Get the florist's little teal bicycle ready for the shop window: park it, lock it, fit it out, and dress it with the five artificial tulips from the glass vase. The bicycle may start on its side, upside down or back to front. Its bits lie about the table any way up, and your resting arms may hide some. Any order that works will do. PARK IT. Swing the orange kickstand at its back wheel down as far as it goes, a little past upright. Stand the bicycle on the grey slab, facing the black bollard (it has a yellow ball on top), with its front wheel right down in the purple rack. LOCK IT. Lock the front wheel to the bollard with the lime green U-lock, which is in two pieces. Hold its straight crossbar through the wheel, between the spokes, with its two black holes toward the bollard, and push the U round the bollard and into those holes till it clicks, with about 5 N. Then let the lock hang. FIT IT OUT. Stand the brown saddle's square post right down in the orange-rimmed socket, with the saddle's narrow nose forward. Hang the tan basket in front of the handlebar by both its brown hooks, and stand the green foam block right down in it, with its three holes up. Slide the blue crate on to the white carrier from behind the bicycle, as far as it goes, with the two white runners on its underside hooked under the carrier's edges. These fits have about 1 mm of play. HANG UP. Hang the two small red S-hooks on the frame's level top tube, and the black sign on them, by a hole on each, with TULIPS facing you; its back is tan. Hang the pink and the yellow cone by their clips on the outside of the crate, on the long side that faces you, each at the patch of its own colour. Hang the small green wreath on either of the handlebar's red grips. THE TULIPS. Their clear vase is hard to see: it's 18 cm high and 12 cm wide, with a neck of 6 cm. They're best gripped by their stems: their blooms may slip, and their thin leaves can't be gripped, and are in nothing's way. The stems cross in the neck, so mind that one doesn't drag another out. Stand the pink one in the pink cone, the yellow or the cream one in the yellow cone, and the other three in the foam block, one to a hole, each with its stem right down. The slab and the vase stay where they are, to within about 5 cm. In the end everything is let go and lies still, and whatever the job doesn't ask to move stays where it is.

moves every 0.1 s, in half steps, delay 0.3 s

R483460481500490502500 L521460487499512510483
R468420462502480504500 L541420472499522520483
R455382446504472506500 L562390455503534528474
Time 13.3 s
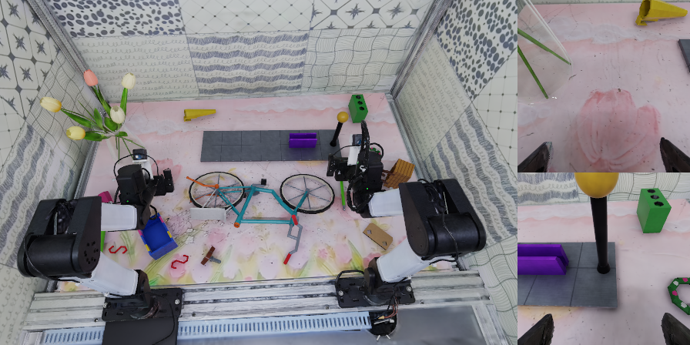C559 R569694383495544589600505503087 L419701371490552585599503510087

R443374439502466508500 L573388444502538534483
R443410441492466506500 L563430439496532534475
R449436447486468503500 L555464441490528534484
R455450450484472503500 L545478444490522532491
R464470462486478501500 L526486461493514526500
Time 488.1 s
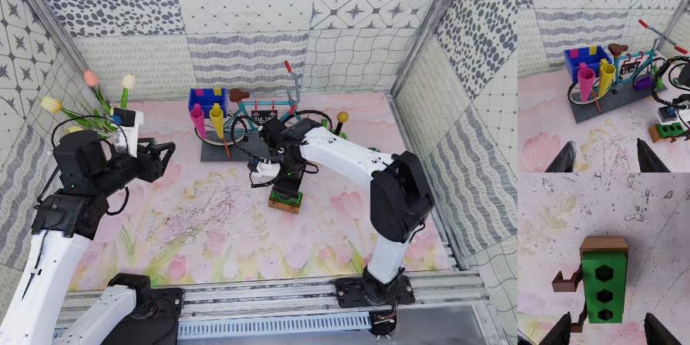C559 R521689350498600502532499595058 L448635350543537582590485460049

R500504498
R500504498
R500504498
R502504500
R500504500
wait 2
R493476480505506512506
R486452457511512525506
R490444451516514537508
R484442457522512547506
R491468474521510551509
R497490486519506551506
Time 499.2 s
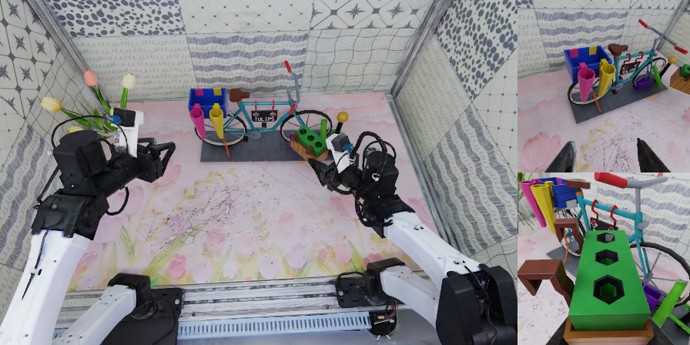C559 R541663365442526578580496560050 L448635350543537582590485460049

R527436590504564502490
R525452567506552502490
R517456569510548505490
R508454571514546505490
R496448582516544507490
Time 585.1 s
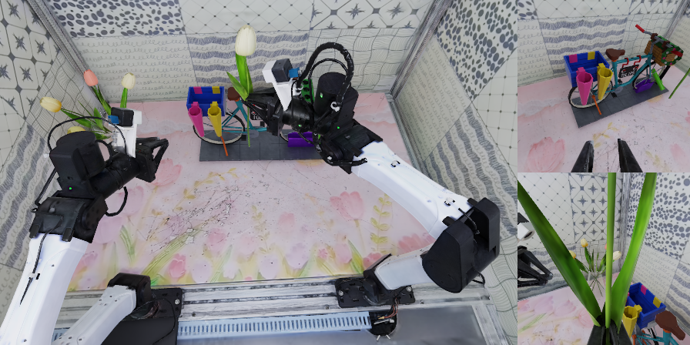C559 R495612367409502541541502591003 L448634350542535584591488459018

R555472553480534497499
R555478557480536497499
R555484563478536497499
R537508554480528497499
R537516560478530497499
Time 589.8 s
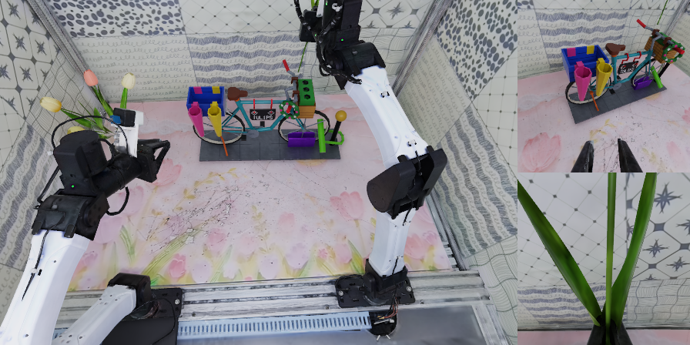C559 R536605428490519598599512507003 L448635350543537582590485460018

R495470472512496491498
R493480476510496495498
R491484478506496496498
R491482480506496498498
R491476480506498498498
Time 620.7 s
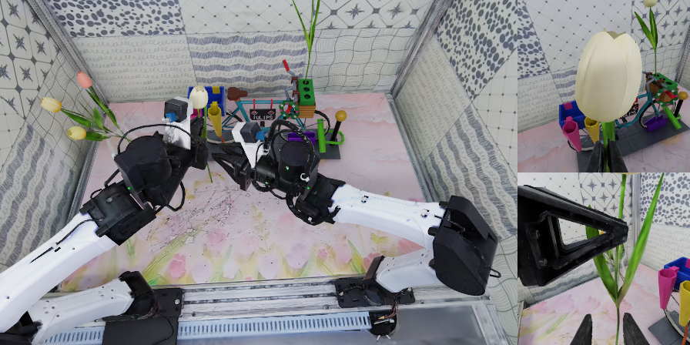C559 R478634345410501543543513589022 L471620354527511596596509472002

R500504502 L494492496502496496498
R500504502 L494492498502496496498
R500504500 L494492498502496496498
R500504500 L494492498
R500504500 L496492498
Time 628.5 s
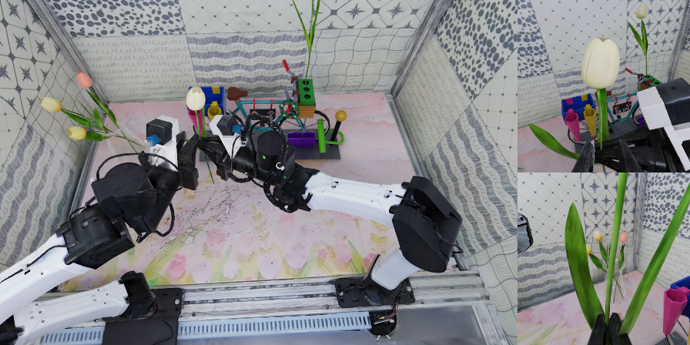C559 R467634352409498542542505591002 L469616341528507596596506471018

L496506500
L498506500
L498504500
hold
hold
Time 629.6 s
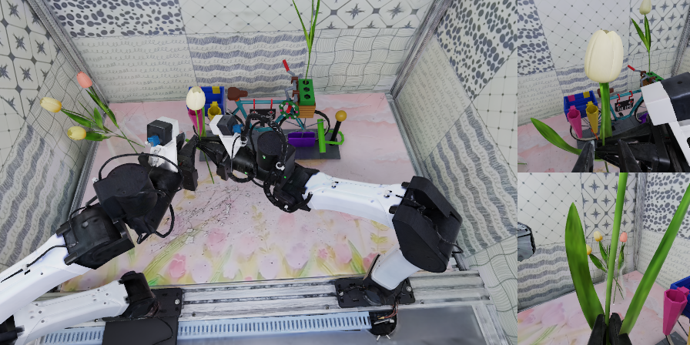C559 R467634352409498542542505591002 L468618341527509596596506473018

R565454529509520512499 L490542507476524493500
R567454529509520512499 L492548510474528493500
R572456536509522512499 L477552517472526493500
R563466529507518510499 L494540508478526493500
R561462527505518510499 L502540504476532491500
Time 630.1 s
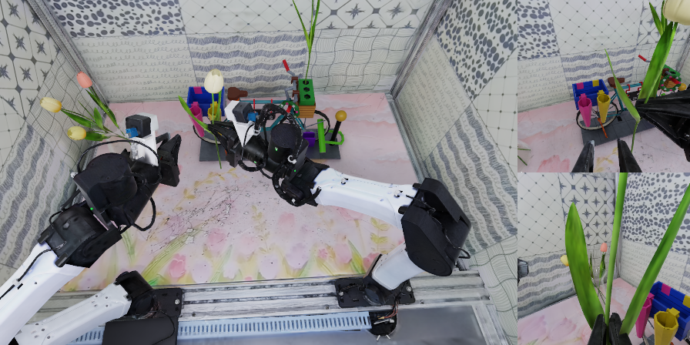C559 R475627360415491552552505585002 L457623345526518595596500473018

R561460527505520510499 L500544508474532491500
R568454534505522510499 L479550517470528490500
R559460527503518510499 L494534508478528491500
R559452529503520512499 L514510497490528493500
R558444531503520512499 L526486491502524494500
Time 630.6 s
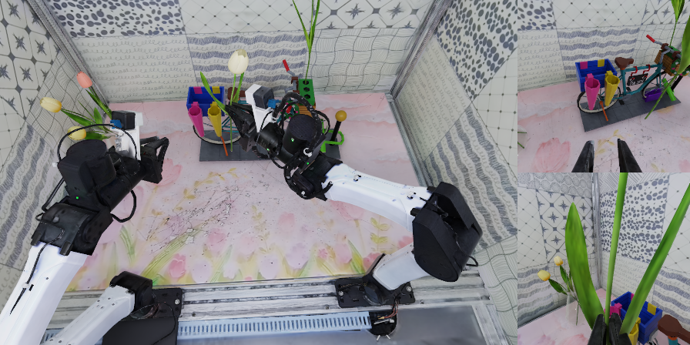C559 R486620368424484562563504578002 L447632349532532589595490470018

R568432538503524514499 L522472491508518496500
R559440527503520512499 L516472495508512498500
R559446527499520512499 L510474497508510500500
R558450531497520510499 L508474498508508500500
R566448541495524510499 L506476498508506500500
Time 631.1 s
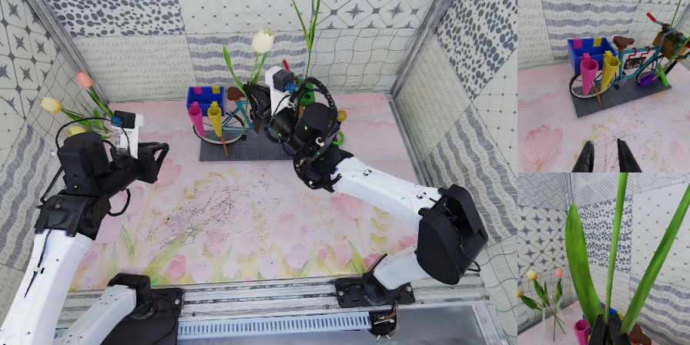C559 R496613377434478572573506568002 L447638351540540582592483464018

R556458533495520510499 L504482500506504500500
R554466533494520508499 L502490500
R556474539490520505499 L500494502
R566468549488524505499 L500496502
R552478539490520505499
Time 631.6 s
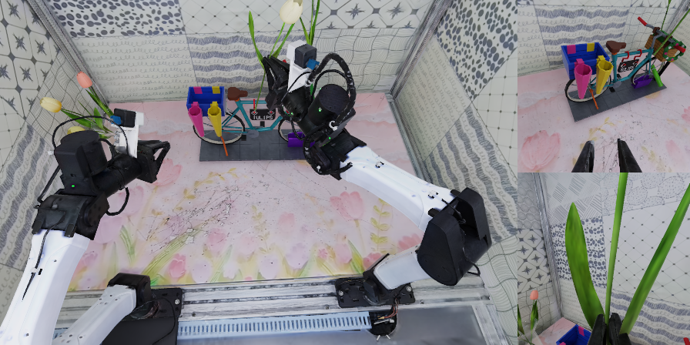C559 R507602384447473580581510557002 L448636350543538582590484460018

R548494542484520501499
R549514553478522499499
R559514563476524497499
R567522565476526497499
R559530559474524495499
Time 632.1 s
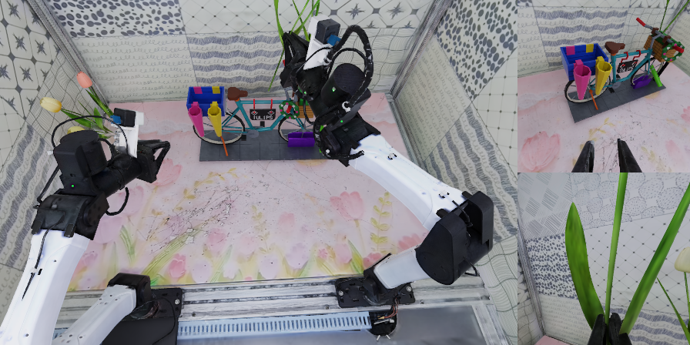C559 R517593391460472587588515546002 L448636350543538582590484459018

R547538550474520495499
R528538535478512495499
R523540529482510495499
R521538523484508495499
R521534523486508495499
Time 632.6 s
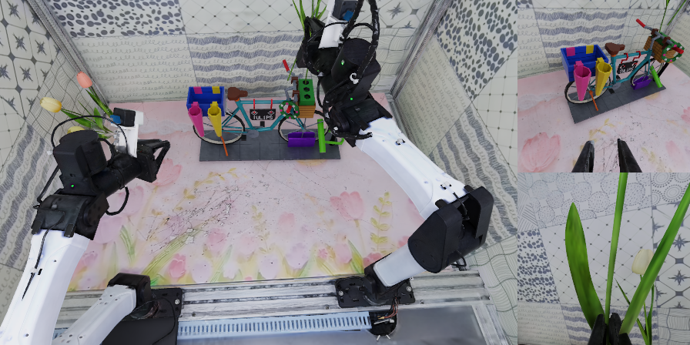C559 R529592402474481595594518529002 L448635350543537582590485459018

R521528521488508495499
R517524519490506495499
R515522517490506495499
R515522515490504495499
R515522515490504497499
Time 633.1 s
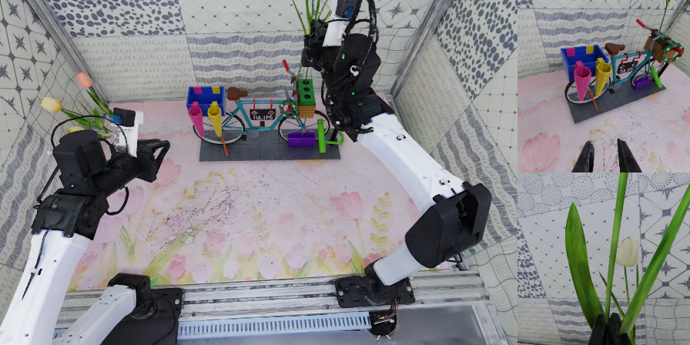C559 R533596406479488597596517523002 L448635350543537582590485459018

R513522513490504497499
R507520510492502498499
R504518508494502498499
R502516506
R502514504
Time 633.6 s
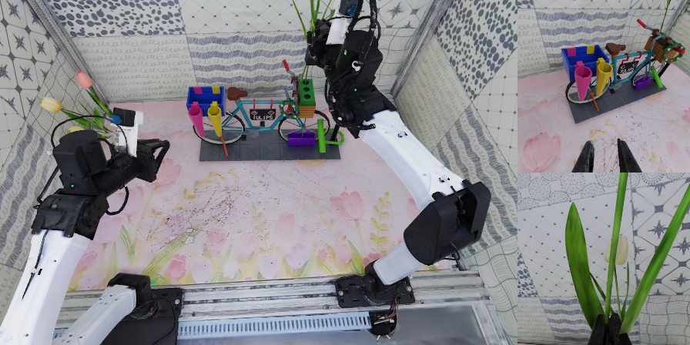C559 R536598408482491598597517520002 L448635350543537582590485460018

R502512504
R502512504
R500512504
R502510504
R500508502
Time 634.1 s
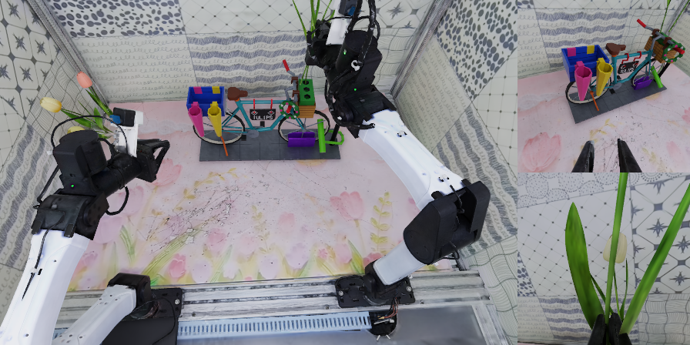C559 R536598408482491598597517519002 L448635350543537582590485460018

hold
hold
hold
R496496496507500488499
R490494492513502479499
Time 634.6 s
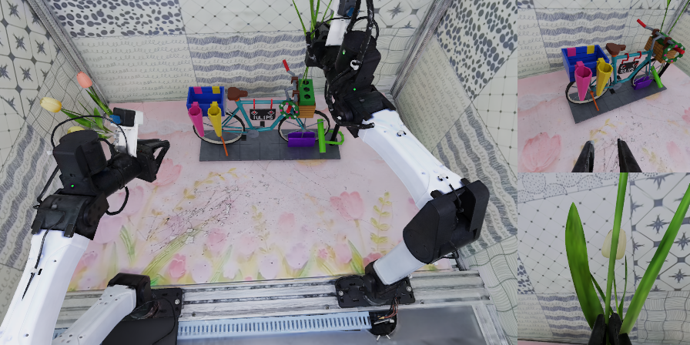C559 R536600409482493598597516519002 L448635350543537582590485460018

R487492489520502471499
R485492487524502467499
R487496487519502477499
R489496487515500485499
R491498488510498495499
R493504488508498496499
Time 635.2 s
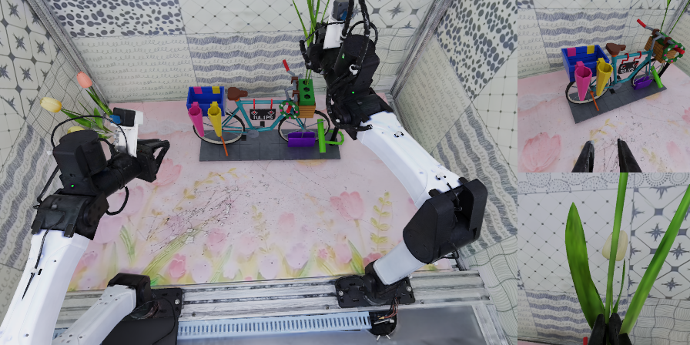C559 R536600409483490598598503517002 L448635350543537582590485460018

R493502488506498498499
R493496488506498500499
R493488488508498500499
R493488488508498500499
R493490488506498500499
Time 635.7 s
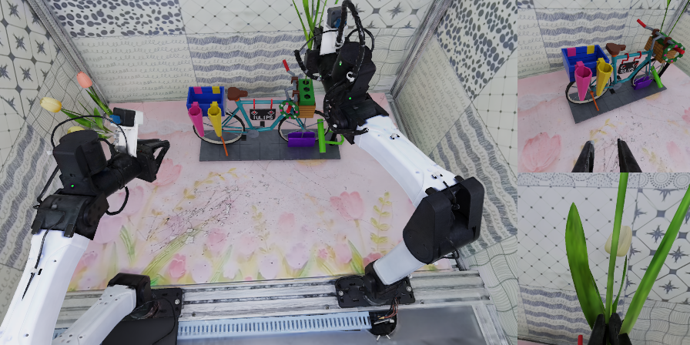C559 R536603409483488598599498517002 L448635350543537582590485460018

R493492488
R495494490
R497490490
R500488492
R502486492
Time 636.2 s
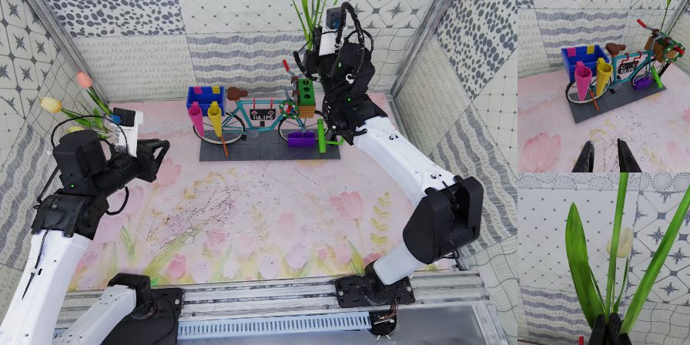C559 R535603408482487598598497517002 L448635350543537582590485460018

R502488494
R502494496
hold
hold
R500504502
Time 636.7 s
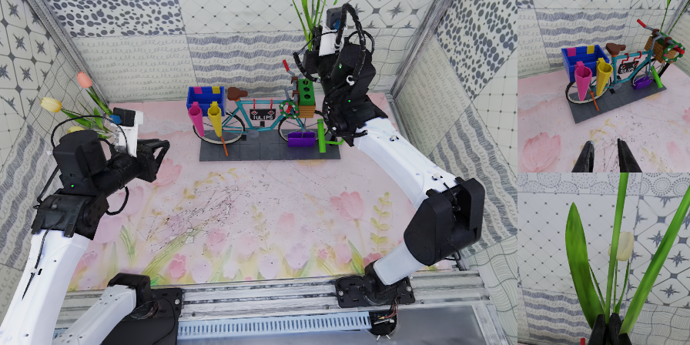C559 R535601407482485597598497518002 L448635350543537582590485460018

R500504502
R500504502
R500504502
R500504502
R500504502
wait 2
R500504502498500502499
R502502504496500502499
R504502504496500504499
R504502506494500506499
R506496506494500508499
R506494506496500508499
R506488506498500506499
R504486504
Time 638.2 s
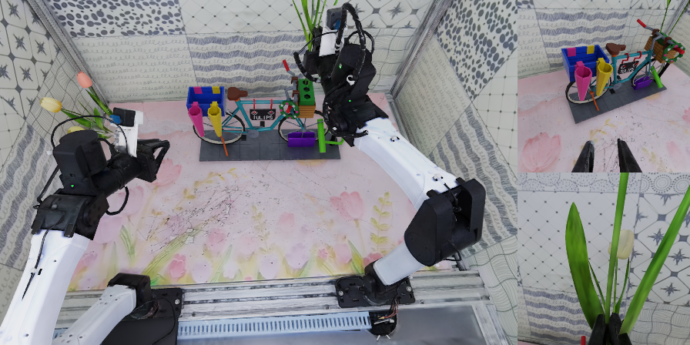C559 R535602407482487597598498518002 L448635350543537582590485460018

R504486504
R502486504
R504486504
R502488504
R502496504
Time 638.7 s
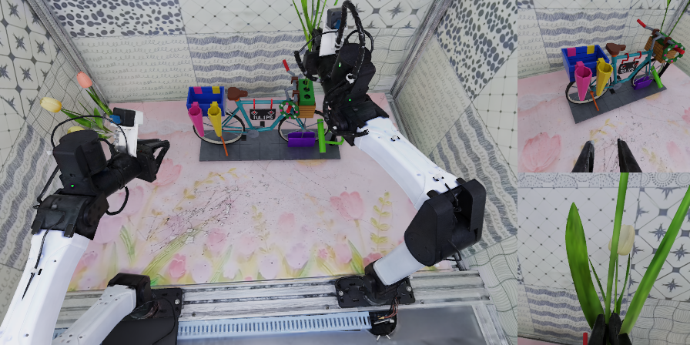C559 R535603407482489598598500518002 L448635350543537582590485460018

R502504506
R502508506
R500508506
R500506504
R498504502
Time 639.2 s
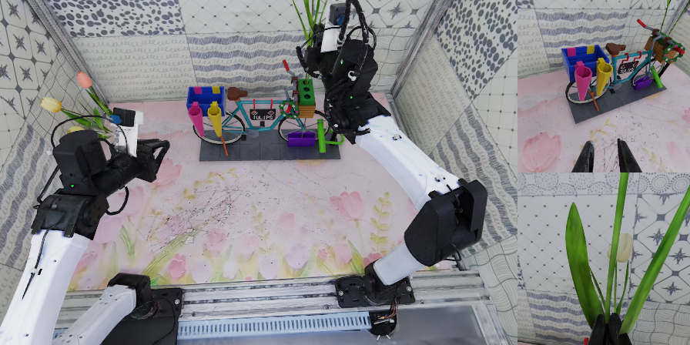C559 R535600407482487598598502518002 L448635350543537582590485460018

hold
hold
hold
R498504500
R498506500
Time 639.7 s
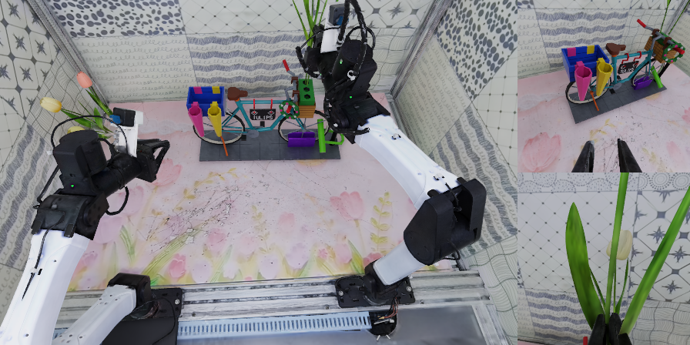C559 R535601408482488598598501518002 L448635350543537582590485460018

R498510500502500498499
R496514498502500496499
R496522498
R496530500
R498536500
R498534498
R498530498
R498528498
R498520496
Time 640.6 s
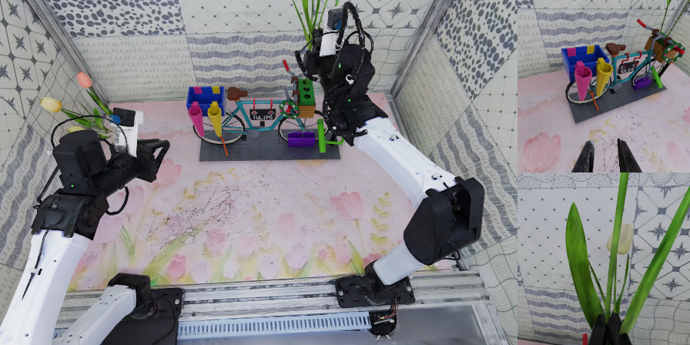C559 R535604408482488598598501518002 L448635350543537582590485460018

R500522496504500500499
R500524498
R500524498
R500518498
R500512498
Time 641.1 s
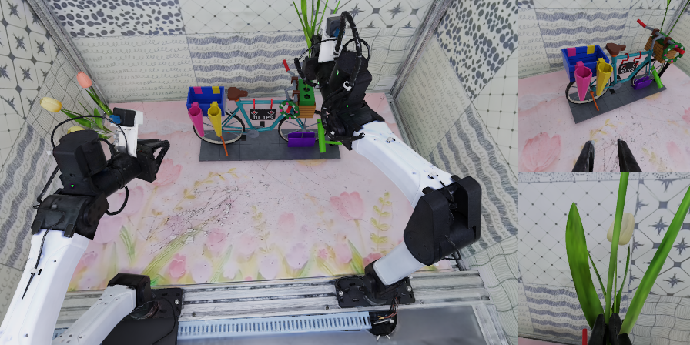C559 R535608408482488598598501518002 L448635350543537582590485460018

R500512498
R500514498
R500512498
R500506498
hold
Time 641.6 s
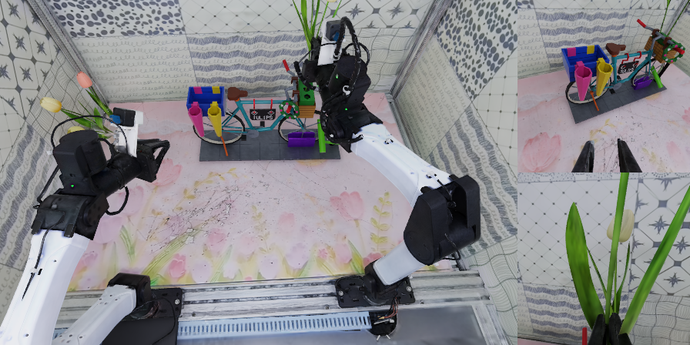C559 R535609408482487598598501518002 L448635350543537582590485460018

hold
R502508498
R502520500
R502526500500500502499
R502522500
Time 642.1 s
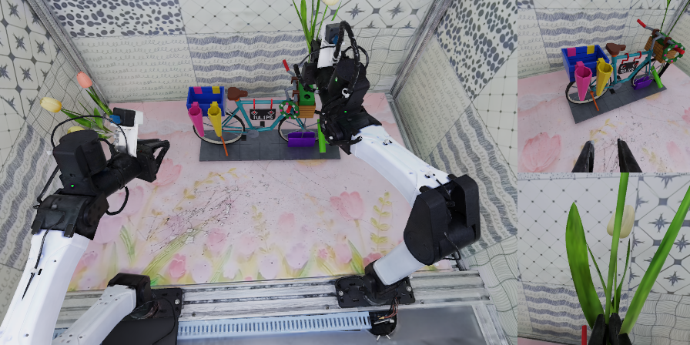C559 R535610408482487598598501518002 L448635350543537582590485460018

R504510500
R504508500
R504510502
R502514502
R502516504
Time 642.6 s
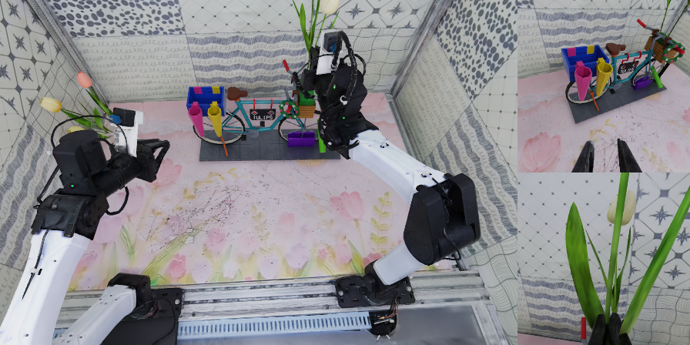C559 R535615407482487598598501518002 L448635350543537582590485460018

R502518504
R502520504498500504499
R502516504
R502510504
R502510504
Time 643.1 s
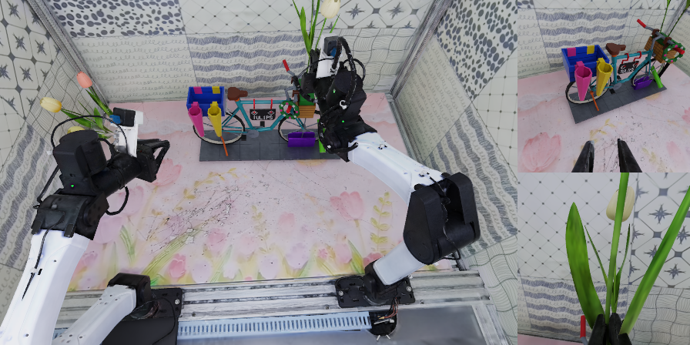C559 R535617407483486597598501518002 L448635350543537582590485460018

R502510504
R502510504
R502510504
R500510504
R498510504
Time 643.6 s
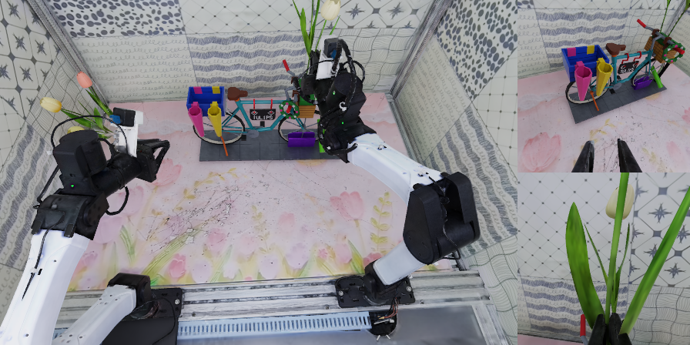C559 R536617407483485597598502518002 L448635350543537582590485460018

R498510504
R498510502
R498510502
R498508502
R498510502
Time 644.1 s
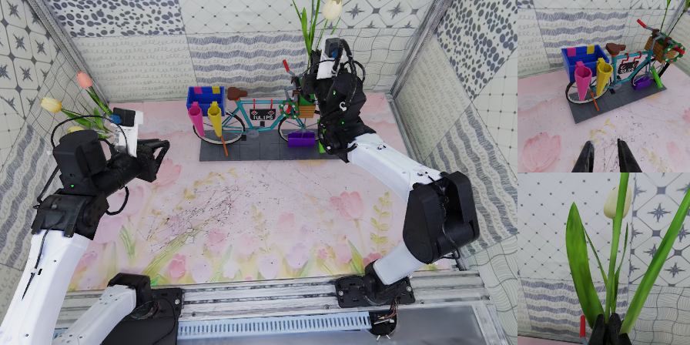C559 R536617408483485597598503518002 L448635350543537582590485460018

R498508502
R500508502
R500508502
R498508502
R498508502
R498508502498500498521
R498508502498500498521
R500506500498500498515
R502486494
R502470492508500502500
R502468492510500503500
R505470482510500503500
R507472474510500503500
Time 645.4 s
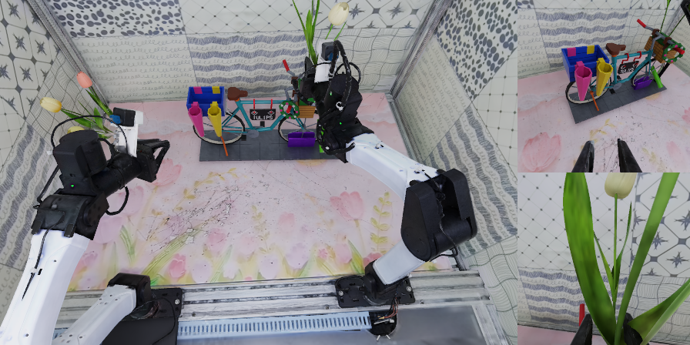C559 R535623409483491598598502517022 L448635350543537582590485460018

R508476464508500502500
R510476460508500502500
R512476461508500502500
R508478462508500502500
R504482466508500502500
R502482470508500502500
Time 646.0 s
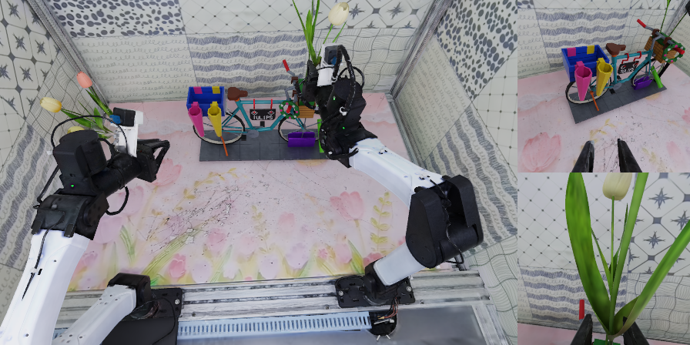C559 R537622405483490598598502518022 L448635350543537582590485460018

R501482472508500502500
R503482472508500500500
R504480470508500500500
R501480474506500502500
R501478482506500502500
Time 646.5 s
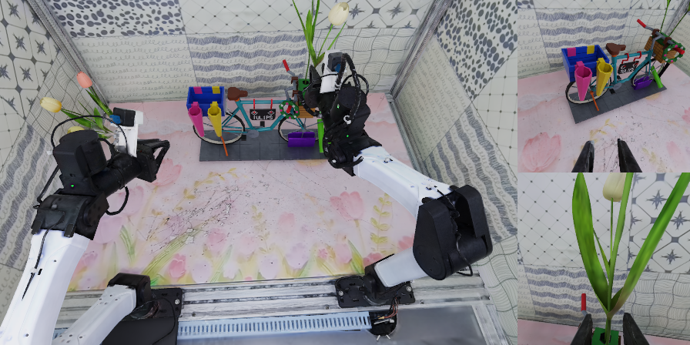C559 R538623401482490598598502518022 L448635350543537582590485460018

R501480488506502502500
R501486490
R501486490
R499486490
R500486492
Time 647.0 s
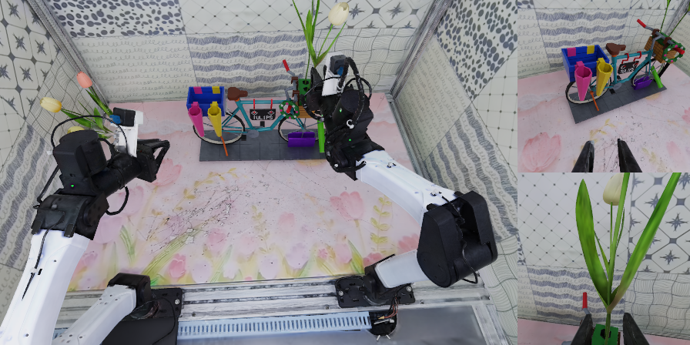C559 R538622398482489598598503518022 L448635350543537582590485460018

R502488494
R502492498
hold
hold
hold
